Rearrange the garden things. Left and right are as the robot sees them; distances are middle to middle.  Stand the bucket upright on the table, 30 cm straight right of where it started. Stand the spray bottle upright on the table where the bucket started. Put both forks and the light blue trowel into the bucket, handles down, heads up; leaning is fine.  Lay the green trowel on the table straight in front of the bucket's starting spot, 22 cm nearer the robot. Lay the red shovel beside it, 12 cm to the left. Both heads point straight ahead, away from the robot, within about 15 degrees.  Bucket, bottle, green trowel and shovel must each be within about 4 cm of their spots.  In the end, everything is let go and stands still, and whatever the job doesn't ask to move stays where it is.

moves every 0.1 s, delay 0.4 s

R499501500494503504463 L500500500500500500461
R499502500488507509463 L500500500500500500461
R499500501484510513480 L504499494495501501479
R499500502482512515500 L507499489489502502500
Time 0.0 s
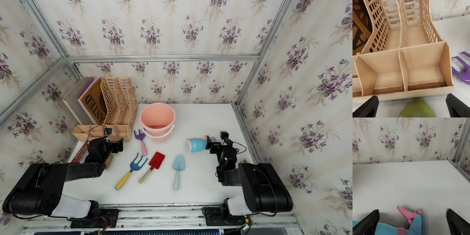C550 R560672358496520598600506503089 L413681363499541591599510497090

R501511499477514516500 L510496484485504503500
R501518496474514516500 L512494483483504504500
R502518494474514516500 L512500479480504505500
R501515494475515516500 L512507475477504505500
R500512493476515516500 L511509471476504506500
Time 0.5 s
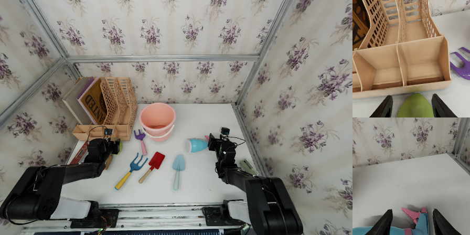C550 R558669359500531595598517495053 L413681360499545589599510495051

R499510493477514516500 L511507470476504506500
R499511492476514516500 L512504468477504506500
R499514491476514516500 L512502467477503506500
R497513491476514516500 L511501465477503506500
R496512491476514517500 L511500464477503506500
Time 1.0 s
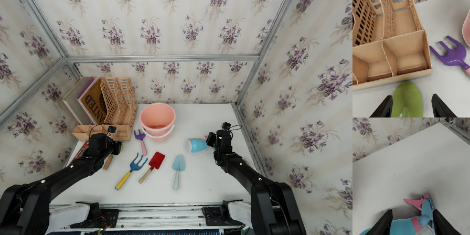C550 R558671360505556583591531474053 L419679354503562578598512487051

R496511491476513517500 L510499463477502505500
R495510491476513517500 L511499462478502505500
R496510489476513517500 L511499461478501505500
R495509489476513517500 L511501460477501506500
R495508488476513517500 L510502461477501506500
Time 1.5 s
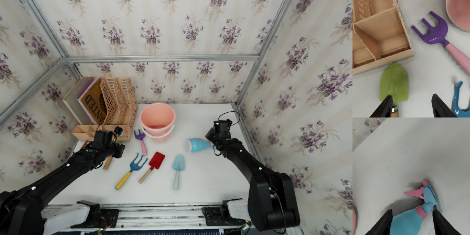C550 R557672361504576564579537451053 L426679344504580560596513476051

R494508488476513517500 L509503461476501507500
R493508488476513516500 L509503461477501507500
R493508487476513516500 L509502461477501507500
R493508487476513517500 L508503462477501506500
R493507486476513517500 L507503464477501506500
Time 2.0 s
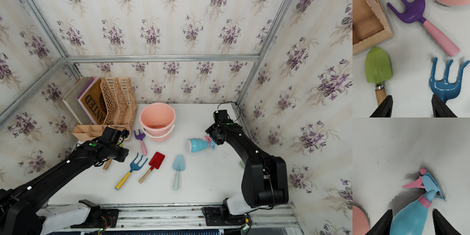C550 R555674362496590543563535431053 L433678333504591540594510467051

R493507486476513517500 L507504466477501506500
R492506486476512516500 L507505468477502505500
R493504486481509512500 L503503474482501504500
R493504486482509512500 L501504477483501504500
R494503486482509512500 L501504480484501504500
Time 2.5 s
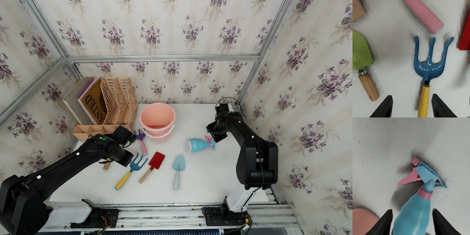C550 R555676362485596523547527416053 L439679324500598521592509461051

R495503489483509512500 L503504482484501504500
R496504489484508510500 L502505483485501503500
R495504487485506509500 L500504484487501503500
R494503489486506509500 L499504485487502503500
R495504490486506509500 L499504486487502503500
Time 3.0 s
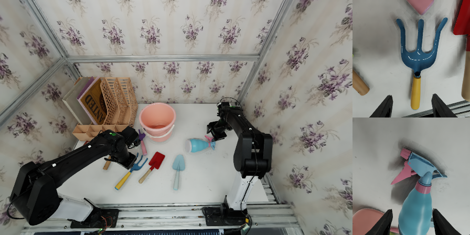C550 R553678362472596507533516407053 L441682318496600502590505457051

R496502490488505507500 L499502487489502503500
R496501490490503505500 L498499487491502502500
R496498490492502504500 L497496488493501502500
R497497491494502503500 L497495488493501502500
R497498491494502502500 L497495489494501502500
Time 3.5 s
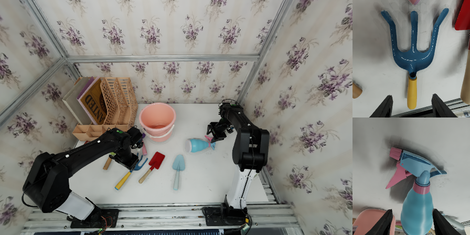C550 R553681362463593497524507403053 L443686316493599490590502456051

R498499491494501502500 L497496489494501502500
R499499493495501502500 L497497489494501502500
R499500495497501501500 L498498491495501502500
R500500497 L498499494497501501500
L499499497
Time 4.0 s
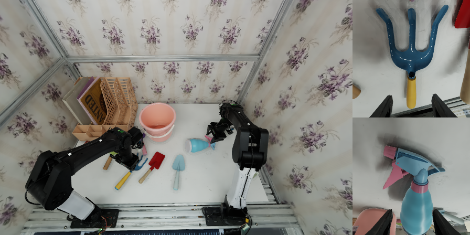C550 R552681361460592494522503403053 L443686315493599488589501455051

hold
hold
hold
hold
R500511498 L498509499499500501500
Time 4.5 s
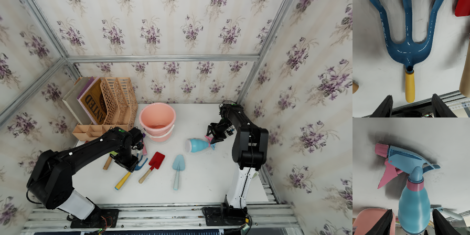C550 R552681359459591491521500402053 L442685313491598483589500454051

R501521496 L496518497498500501500
R500527498 L496526498
R500524503 L497529499
R500521508504500500500 L500526503
R500520507503500500500 L502522506
R500517506 L501517505
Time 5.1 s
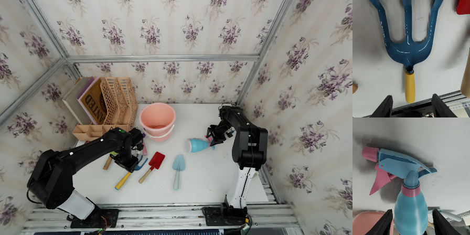C550 R552685357459590489521498402053 L442687312491598482589500454051

R500515505 L501515504
R499513504 L500515503
R499513503 L500515502
R499514503 L499516501
R499515503 L499515501
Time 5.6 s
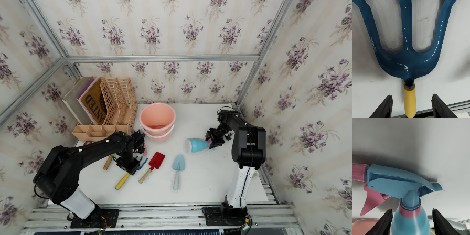C550 R552691357459591490521499402053 L442694312490598481588500453051

R499512503 L499512501
R499508502 L499509501
R499505502 L499507500
R499505502 L498507500
R499505502 L498507499
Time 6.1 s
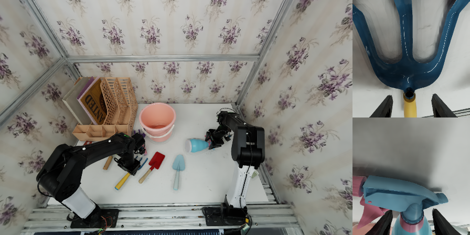C550 R552695357459591491521499402053 L442697312490598481588500453051

R499504501 L498507499
R500504501 L498505499
R500503500 L499503500
R500502501
hold
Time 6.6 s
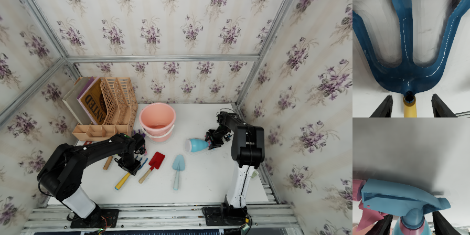C550 R552695358459591491521500402053 L442698313491598481588500453051

hold
hold
hold
R501500500500500499460 L499500500499500501460
R501500500500500499460 L499500500499500501460
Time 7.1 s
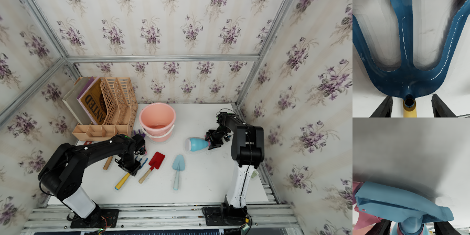C550 R552696358459591492521500402053 L442699313491598481588500453051

R501500499500500499466 L499500500499500501469
R501500499500500500468 L500499500500500501484
R501500499500500500468 L500499500500500501485
R501500499500499500468 L500499500500500501485
R500488499
R500476499501499499490
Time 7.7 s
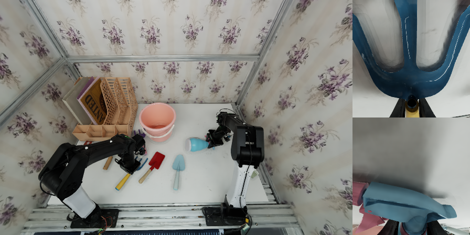C550 R552696358459591492521500402033 L442700312490598481589500453017

R494463496505496496490
R489451495511493494490
R486448495514492493490
R480450489515491493490 L499493500
R478458484514491492490 L499486499
R478466483513492492490 L499482499
R472464484517492490490 L501472501504499498490
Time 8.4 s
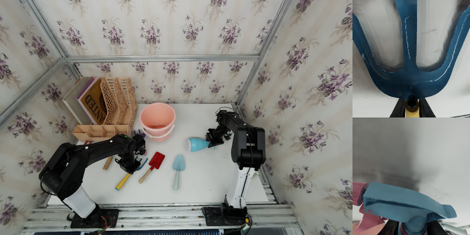C550 R551690357463593493524503403033 L442700312490598481589500453017

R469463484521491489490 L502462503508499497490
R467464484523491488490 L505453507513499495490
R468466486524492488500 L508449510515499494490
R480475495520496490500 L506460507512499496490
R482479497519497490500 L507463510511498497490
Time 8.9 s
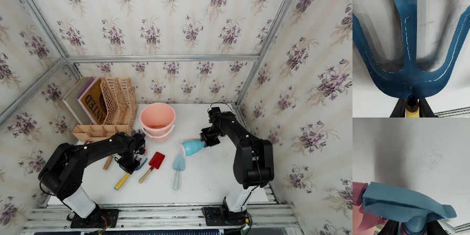C550 R542678350471596502537513408033 L441697312489597479589500454017

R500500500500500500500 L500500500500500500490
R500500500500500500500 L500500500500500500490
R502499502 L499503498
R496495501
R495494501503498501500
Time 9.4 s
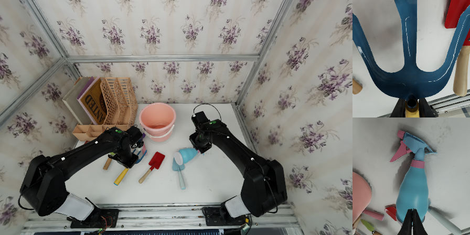C550 R527669339483597518553525419000 L444682315495600492589501455017

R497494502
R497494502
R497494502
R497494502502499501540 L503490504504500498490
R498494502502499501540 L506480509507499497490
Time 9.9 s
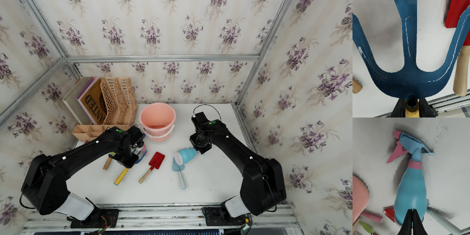C550 R528671339483597516552523418000 L444682315494599491589501455017

R499494502502499501538 L509467515511498495490
R499494502502499501513 L513455520515498493490
R499495502502500501507 L512455520515498494490
R499496502 L512456519514497495490
R499497502 L511458520514496495490
R499498502 L512457522515496495490
R499498502 L508467517512497496490
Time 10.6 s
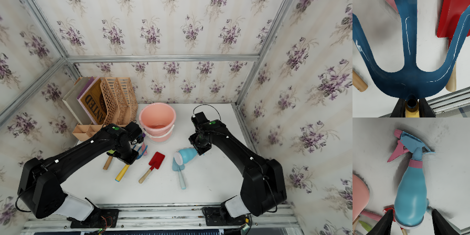C550 R528670339483597517553523418051 L446676318498600498590501456017

R500502504498500502500 L510465519512497496490
R502505505494500503500 L511463521513496495490
R504509507491500504500 L515457527515496494490
R505513503491500503500 L512469522512497496490
R506518500488500503500 L512472524511496497490
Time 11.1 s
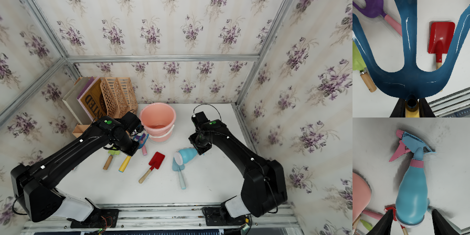C550 R528669339482597518553525419051 L451661326504599514591502459017

R505518499487499503500 L513473526511496497490
R506520502486499504500 L516466532514495496490
R505517500488499503500 L513472527512496496490
R505517499488499504500 L513472528513496495490
R505518499487499504500 L514472531513496495490
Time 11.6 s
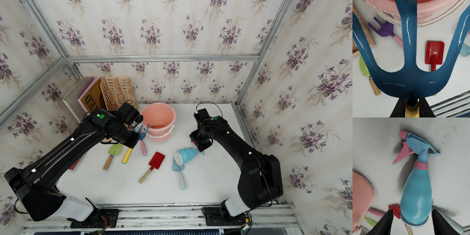C550 R528670343477597513551523417051 L455649333509596526592502462017

R506521502486500505500 L518467537515495494490
R505520498488500503500 L515473531513496495490
R505521496487499504500 L516473532514496495490
R504521497487499505500 L518472536515496495490
R505525500485500505500 L522466543517495493490
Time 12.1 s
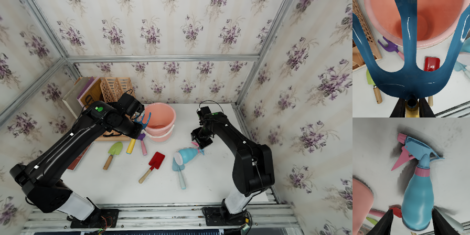C550 R530674347472596504550518415051 L460639342512592538594502466017

R505522497487500504500 L517473535514496494490
R503522493488499503500 L517475537515496493490
R501522491490499503500 L518475541516496493490
R501525493489500503500 L522470550519495491490
R502522493490500503500 L519475542517496492490
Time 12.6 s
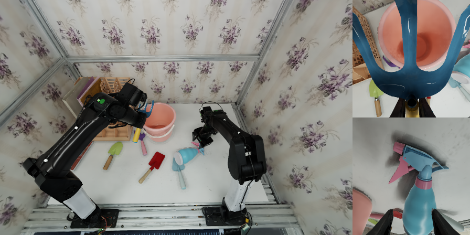C550 R532680350467594494549512414051 L465630352514586549595502469017

R502522494492500502500 L517479542517496492490
R501520495493500502500 L516481542517496492490
R500521495494501502500 L518482546518496492490
R501522494493501502500 L517482545517496492490
R502521493493501501500 L514483541516496492490
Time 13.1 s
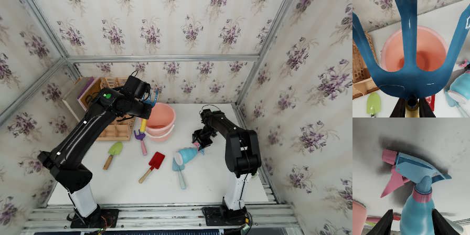C550 R532686350465593487550507413051 L470625363517579558596501472017

R502520491493501501500 L510481536515496492490
R502520489493501500500 L507481533514497492490
R502519489493501500500 L506484530513497493490
R502519489493501500500 L506488528512497494490
R502519489493501500500 L507492526510498495490
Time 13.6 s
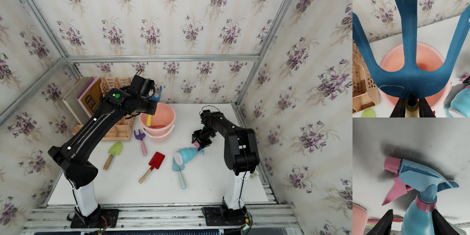C550 R532688351463592487550507413051 L475626372518574565596500473017

R502519488493501500500 L506494525509498496490
R502520488492501500500 L506493525510498496490
R502520489493501500500 L504493523509498496490
R502520489493501500500 L503492520508498496490
R502520489493501500500 L502490518508498496490
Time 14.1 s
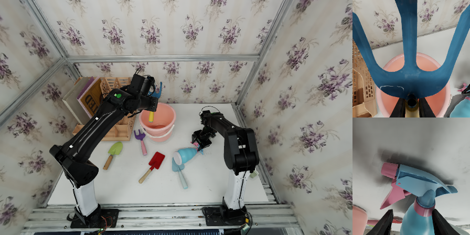C550 R531690351463592487550508413051 L477624378521568570597497474017

R503520488492500500500 L503490517507498497490
R503520488492500499500 L503491516507498497490
R503520488492500499500 L503491515507498497490
R502519489493500499500 L502488513507498497490
R503519489493500499500 L501488510506499497490
